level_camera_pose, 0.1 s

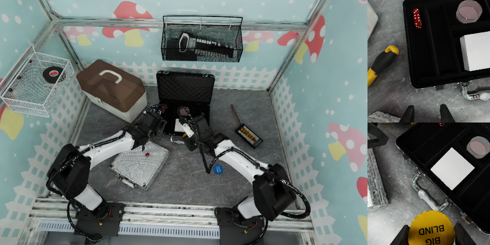R 36 814 426, -38 78 50, 76 -5 65, 48. L -124 836 477, 13 78 61, 97 3 -25, 26. Camera 945, 1 85 53, 100 -2 0
R509703356462578550576495565048 L469709369513578561597503475026

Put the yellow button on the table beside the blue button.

R513702349463575555581497559042 L471709380505578562598507483025
